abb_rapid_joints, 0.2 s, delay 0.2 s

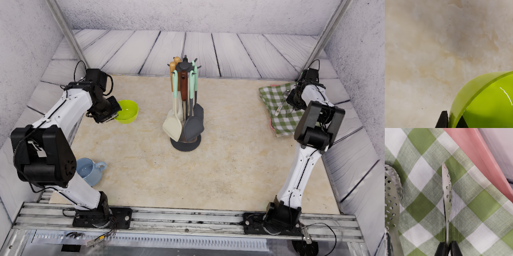R joints -18 137 113 -37 8 15, 545 -513 45, 42 -31 -85, -59 -81 1, 2. L joints 2 94 75 -53 1 -33, 368 319 131, 33 -1 -94, 54 -82 20, 5. Camera -142 -11 825, 56 1 -83, 3 -100 2
T_ROB_R: MoveAbsJ [-17.7,137.1,113.0,-37.1,8.2,14.8], vmax, fine, tool0;
T_ROB_R: g_MoveTo 2.1;
T_ROB_L: MoveAbsJ [2.0,93.5,74.8,-52.9,0.6,-32.7], vmax, fine, tool0;
T_ROB_L: g_MoveTo 5.1;

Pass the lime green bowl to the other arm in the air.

T_ROB_R: MoveAbsJ [-18.2,137.7,107.5,-29.4,7.9,14.1], vmax, fine, tool0;
T_ROB_R: g_MoveTo 0.0;
T_ROB_L: MoveAbsJ [-6.9,79.1,66.4,-61.2,4.2,-24.5], vmax, fine, tool0;
T_ROB_L: g_MoveTo 0.0;
